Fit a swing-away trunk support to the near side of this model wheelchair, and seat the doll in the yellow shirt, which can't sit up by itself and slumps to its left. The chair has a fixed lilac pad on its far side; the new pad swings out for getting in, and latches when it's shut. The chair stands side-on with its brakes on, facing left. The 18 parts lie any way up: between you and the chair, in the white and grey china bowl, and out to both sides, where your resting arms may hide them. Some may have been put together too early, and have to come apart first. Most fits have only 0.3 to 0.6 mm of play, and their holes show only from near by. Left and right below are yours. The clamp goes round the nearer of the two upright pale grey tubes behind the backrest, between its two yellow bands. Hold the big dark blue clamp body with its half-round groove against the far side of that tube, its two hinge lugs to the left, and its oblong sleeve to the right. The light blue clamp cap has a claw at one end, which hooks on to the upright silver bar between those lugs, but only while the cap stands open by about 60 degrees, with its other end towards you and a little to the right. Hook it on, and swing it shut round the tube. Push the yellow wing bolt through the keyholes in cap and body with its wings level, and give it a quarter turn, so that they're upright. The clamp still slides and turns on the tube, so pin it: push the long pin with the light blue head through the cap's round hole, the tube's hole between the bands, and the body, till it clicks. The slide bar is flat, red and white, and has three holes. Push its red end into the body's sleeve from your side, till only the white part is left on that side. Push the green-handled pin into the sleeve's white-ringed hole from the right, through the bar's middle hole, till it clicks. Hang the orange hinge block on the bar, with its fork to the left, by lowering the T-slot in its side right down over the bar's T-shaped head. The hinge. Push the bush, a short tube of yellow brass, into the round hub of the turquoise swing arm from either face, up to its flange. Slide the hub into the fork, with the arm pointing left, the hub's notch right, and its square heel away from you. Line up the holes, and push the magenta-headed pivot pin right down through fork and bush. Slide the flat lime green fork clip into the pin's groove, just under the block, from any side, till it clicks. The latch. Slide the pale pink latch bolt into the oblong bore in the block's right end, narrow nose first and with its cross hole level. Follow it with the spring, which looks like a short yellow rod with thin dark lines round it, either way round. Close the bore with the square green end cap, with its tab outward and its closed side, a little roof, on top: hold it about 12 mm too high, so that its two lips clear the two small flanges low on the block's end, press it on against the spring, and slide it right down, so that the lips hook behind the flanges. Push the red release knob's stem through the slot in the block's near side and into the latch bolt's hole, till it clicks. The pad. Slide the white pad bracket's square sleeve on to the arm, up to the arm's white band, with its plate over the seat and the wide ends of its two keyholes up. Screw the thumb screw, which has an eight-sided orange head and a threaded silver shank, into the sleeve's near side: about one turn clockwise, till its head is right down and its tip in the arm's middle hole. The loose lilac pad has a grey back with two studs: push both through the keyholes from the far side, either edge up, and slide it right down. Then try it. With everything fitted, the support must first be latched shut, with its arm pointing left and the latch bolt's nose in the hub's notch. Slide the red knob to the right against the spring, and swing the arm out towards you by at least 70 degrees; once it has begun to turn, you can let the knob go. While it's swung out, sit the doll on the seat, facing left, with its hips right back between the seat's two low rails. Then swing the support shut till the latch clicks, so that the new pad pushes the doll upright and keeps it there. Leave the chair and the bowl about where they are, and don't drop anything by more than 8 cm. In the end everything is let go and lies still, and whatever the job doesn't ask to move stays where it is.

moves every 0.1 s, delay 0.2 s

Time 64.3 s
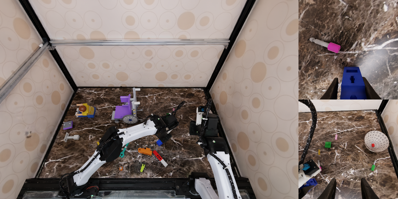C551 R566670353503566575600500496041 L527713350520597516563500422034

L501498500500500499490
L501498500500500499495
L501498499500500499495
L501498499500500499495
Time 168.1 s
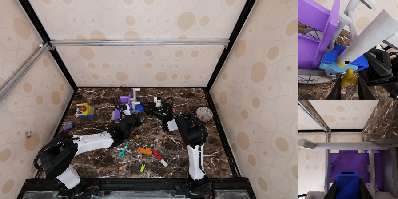C551 R488683394413500549500600500030 L484682376528536589583445496027

L497497503502499483500
L497498503502499484500
L497497503503498484500
L497497503503498484500
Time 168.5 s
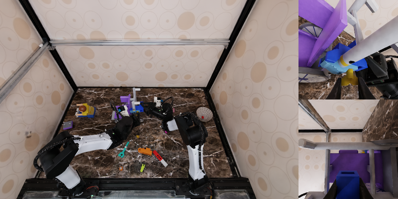C551 R488683394413500549500600500030 L484682376533531589573432496027

L497498503503498484500
L497498503502498483500
L497498503502498483500
L497498503502498483500
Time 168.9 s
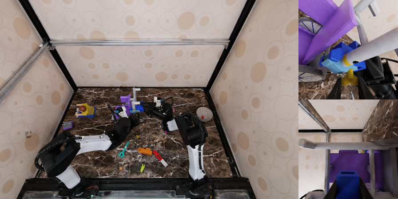C551 R488683394413500549500600500030 L484683376537526589564423496027

L497498503503498484500
L497498503503498484500
L497498503502498484500
L497498503502499484500
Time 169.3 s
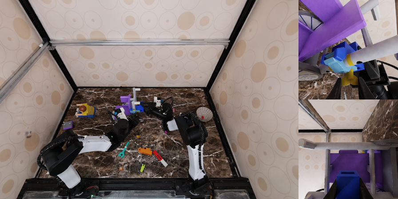C551 R488683394413500549500600500030 L484683376540521589553415496027

L497497503502499484500
L497498502502499484500
L497498502502498484500
L497498502502498484500
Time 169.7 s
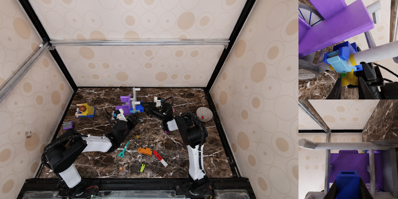C551 R488683394413500550500600500030 L484683376542515589541409496027

L497498502502498484500
L496498502501499484500
L496498502501499484500
L496498502501499484500
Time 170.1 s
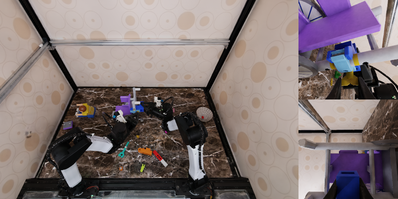C551 R488683394413500550500600500030 L484683376543508590528404496027

L496498501501499484500
L496498501501499484500
L496498501501499484500
L496498501501499484500
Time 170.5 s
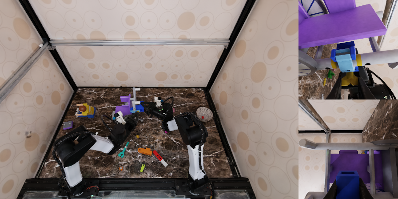C551 R488683394413500550500600500030 L484683376544503590516401496027

L496498501501499484500
L496498501501499488500
L496498501501498492500
L496498501501498495500
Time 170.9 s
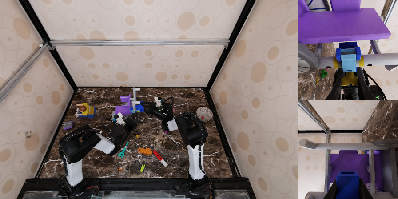C551 R488683394413500550500600500030 L484683376544497590503400495027

L496498501501498497500
L496498501501498498500
L496498501
L496498501
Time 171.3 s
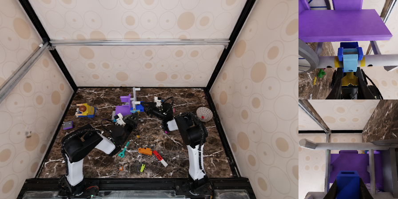C551 R488683394413500550500600500030 L484683376544495590499400495027

L496498501
L498499500500499499500
L501500500500500500500
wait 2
L501500500500500500514
L501500500500500500508
hold
L503501496
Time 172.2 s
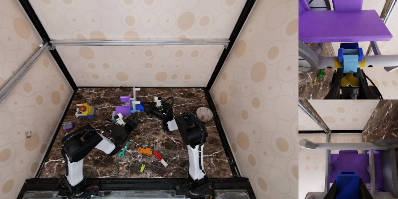C551 R488683394413500550499600500030 L483683377543495590499400495037

L503502496
L503501496
L501501497
L501502497
L501501497
L501501498
L500501498
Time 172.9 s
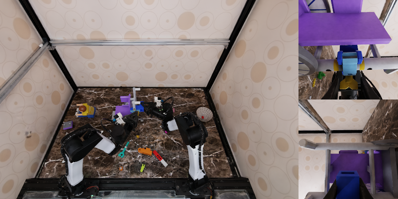C551 R488683394413500550499600500030 L483683377543495590499400495035

hold
hold
hold
hold
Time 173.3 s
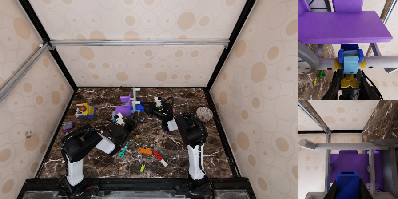C551 R488683394413500550499600500030 L484683377544496590499400496035

hold
hold
hold
hold
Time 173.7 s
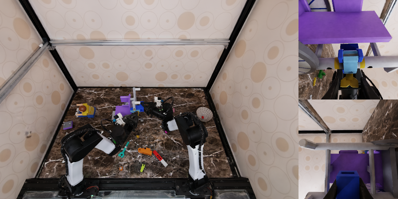C551 R488683394413500550499600500030 L484683377544495590499400495035

L494501489
L489501478
L478501473501498512500
L470495475503497523500
L462490483506497535500
L459497488506497545500
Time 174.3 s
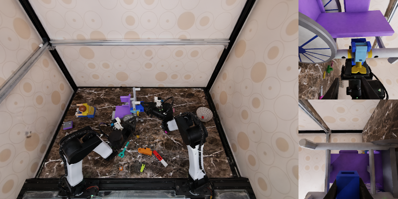C551 R488683394413500550500600500030 L479687369545501589506400498035

L455514489504498554495
L453528486500500559495
L452537481498504562494
L452540477496507562500
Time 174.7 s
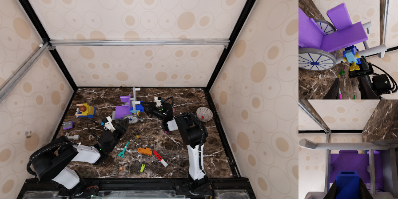C551 R488683394413500550500600500030 L465683363539512591548412491031

L452546471494511562500
L453551467492513562500
L455555465490515559500
L457556465488517556500
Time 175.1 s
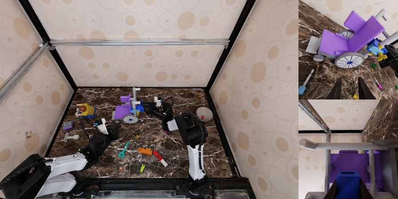C551 R488683394413500550500600500030 L452690357532529590582444489027

L467552475489515544500
L477546485490513534500
L489533497493510521500
L497520505497507512500
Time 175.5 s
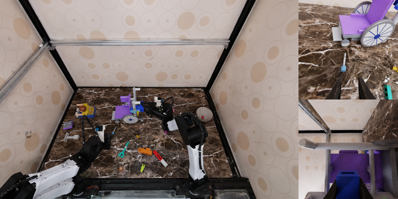C551 R488683394413500550500600500030 L440703349524550583597487480027

L502507509501504505500
L505496512505503500500
L504491511505502499500
L502490509505501498500
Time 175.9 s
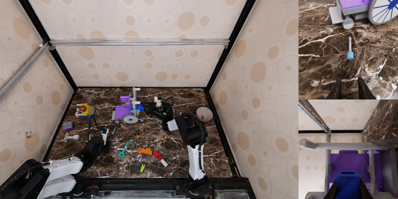C551 R488683394413500550500600500030 L438714348520561577597500475027

L501490508504500498500
L501491506503500499500
L500493505
L500493505
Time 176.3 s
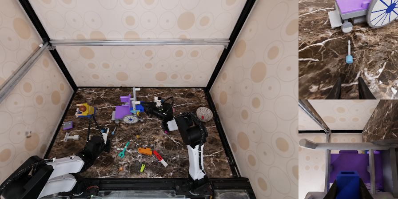C551 R488683394413500550500600500030 L438713350521559578596500474027

L500493504
L501494504
L502494503
L501497502
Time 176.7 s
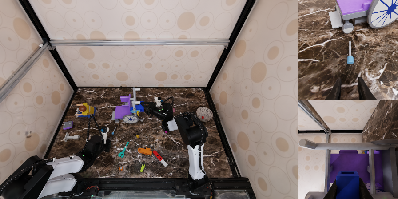C551 R488683394413500550500600500030 L438712350521558579596500474027

hold
hold
L499502499
hold
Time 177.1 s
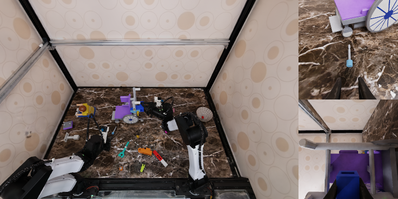C551 R488683394413500550500600500030 L439711351522557579596500473027

hold
hold
L502505507
L504509514501500499500
L505508515
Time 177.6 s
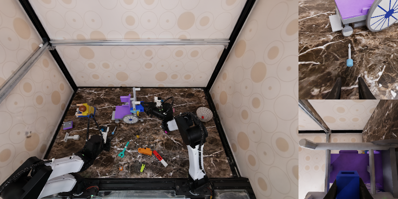C551 R488683394413500550500600500030 L438712351521557579596500474027

L507502516504500498500
L508494518507501497500
L508496518506500497500
L506498515505500498500
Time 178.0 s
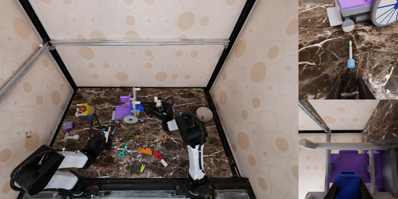C551 R488683394413500550500600500030 L439716354521559578597501474027

L505498511504500498500
L504499510504500498500
L503501508503500499500
L503504508503500499500
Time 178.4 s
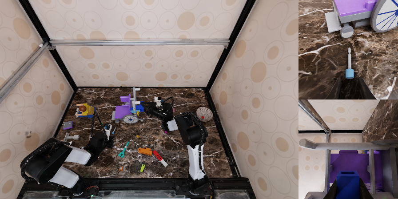C551 R488683394413500550500600500030 L440717358521558579597500474027

L502502507503500499500
L502500505503500499500
L501498503
L501499502
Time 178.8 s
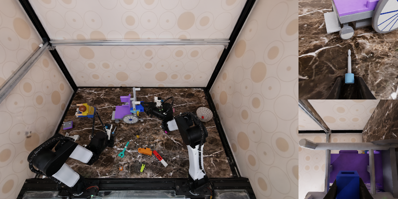C551 R488683394413500550500600500030 L441719359521557579597500474027

hold
hold
hold
hold
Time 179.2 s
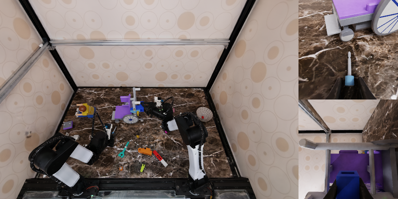C551 R488683394413500550500600500030 L441718360521556580597500474027

L500500499500500500495
L500501499500500500495
L500501499499500500490
L500501499499500500490
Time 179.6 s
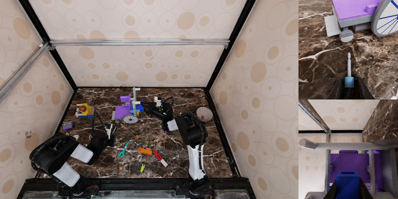C551 R488683394413500550500600500030 L441718360522555581597500474023

L499501498499500500490
L500501498499500500493
L499501498499500500493
L499501498499500500495
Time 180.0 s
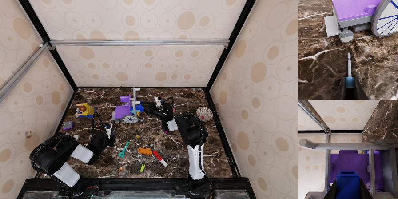C551 R488683394413500550500600500030 L441718360522555581597500474013

L499501498499500500495
L499501498499500500505
L499501499
L499502499
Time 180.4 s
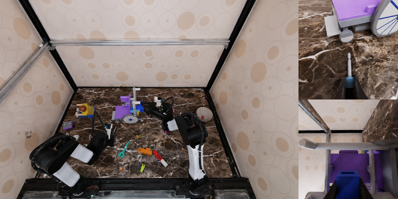C551 R488683394413500550500600500030 L441718360522555581597500474013

hold
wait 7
L500494499
L500486499
L511470501500497494500
